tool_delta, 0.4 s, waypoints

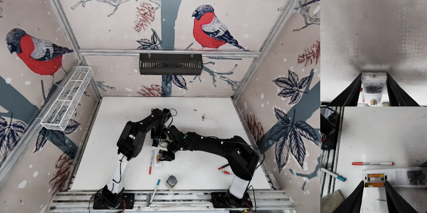R 17 826 315, -61 78 -13, 6 20 98, 42. L 5 869 441, -1 99 -12, 100 1 -1, 49. Camera 884, 1 76 64, 100 -2 0

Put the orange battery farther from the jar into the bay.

R502494503503502497493 L507508506497503499457
